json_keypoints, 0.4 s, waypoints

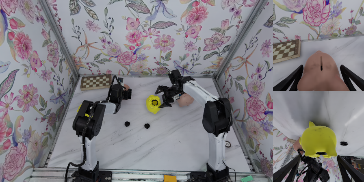R 427 -61 112, 8 60 -80, -95 -20 -24, 92. L 535 177 94, 91 -13 -40, -14 -99 0, 94. Camera -136 62 884, 64 2 -77, 1 -100 -1
{"right": {"points": [418.0, -132.5, 208.1, 480.7, -49.6, 126.0, 374.2, -71.8, 98.8]}, "left": {"points": [426.2, 191.8, 142.3, 527.1, 120.5, 93.7, 542.8, 233.0, 94.2]}}

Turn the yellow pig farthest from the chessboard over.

{"right": {"points": [415.8, -132.2, 200.2, 478.1, -51.4, 115.4, 369.9, -74.0, 90.2]}, "left": {"points": [426.1, 191.8, 143.8, 527.1, 120.6, 95.6, 542.9, 232.9, 96.1]}}
